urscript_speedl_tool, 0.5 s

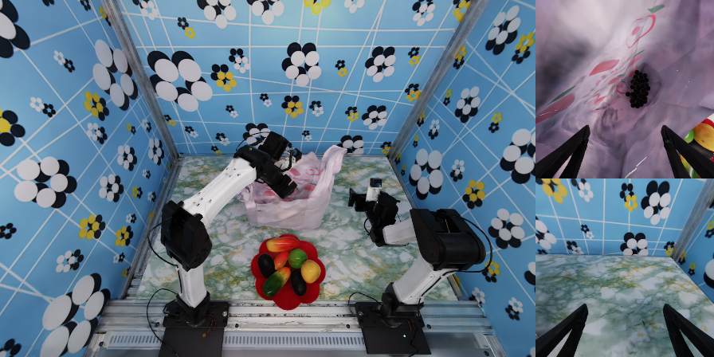R 390 726 558, 2 24 97, 100 -2 -2, 92. L 50 606 500, 37 86 36, 63 4 -77, 90. Camera 842, 0 76 65, 100 0 0

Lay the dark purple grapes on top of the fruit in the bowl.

speedl(in_tool([0.000, 0.000, 0.000, 0.00, 0.00, 0.00]), a=5) # right
rq_move(0) # right
speedl(in_tool([-0.060, -0.024, 0.098, -0.04, -0.23, 0.41]), a=5) # left
rq_move(2) # left
